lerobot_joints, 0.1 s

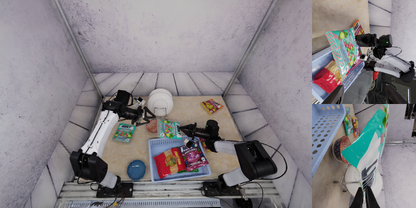R joints 13 88 28 47 -56 -97, 312 -97 157, 37 92 -13, 12 10 99, 2. L joints -13 88 91 -67 57 -22, 287 99 302, 5 -87 -49, -10 -49 86, 59. Camera -125 68 900, 66 0 -75, -1 -100 -1
{"right_j1.pos": 12.7, "right_j2.pos": 88.1, "right_j3.pos": 27.5, "right_j4.pos": 46.7, "right_j5.pos": -55.6, "right_j6.pos": -97.1, "right_grip.pos": 3, "left_j1.pos": -12.6, "left_j2.pos": 88.4, "left_j3.pos": 90.9, "left_j4.pos": -67.4, "left_j5.pos": 57.0, "left_j6.pos": -22.4, "left_grip.pos": 69}

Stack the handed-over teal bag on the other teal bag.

{"right_j1.pos": 13.2, "right_j2.pos": 88.7, "right_j3.pos": 27.6, "right_j4.pos": 54.6, "right_j5.pos": -60.9, "right_j6.pos": -98.1, "right_grip.pos": 0, "left_j1.pos": -12.6, "left_j2.pos": 88.4, "left_j3.pos": 90.9, "left_j4.pos": -67.4, "left_j5.pos": 57.0, "left_j6.pos": -22.4, "left_grip.pos": 70}
